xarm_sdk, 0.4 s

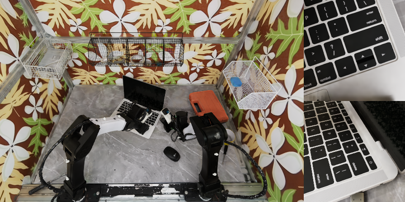R 414 -119 15, 63 60 -48, 70 -72 1, 13. L 367 2 25, 37 -36 -86, -69 -72 1, 65. Camera -119 -42 885, 62 -1 -78, -1 -100 0
right.set_servo_cartesian([414.2, -119.3, 14.8, 178.5, -61.1, 45.4])
right.set_gripper_position(114)
left.set_servo_cartesian([366.6, 1.7, 25.3, 179.5, -30.9, -43.8])
left.set_gripper_position(590)

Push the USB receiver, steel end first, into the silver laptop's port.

right.set_servo_cartesian([420.3, -117.5, 19.0, 179.1, -54.9, 61.5])
right.set_gripper_position(61)
left.set_servo_cartesian([363.9, 4.6, 14.4, 179.6, -29.6, -43.8])
left.set_gripper_position(595)
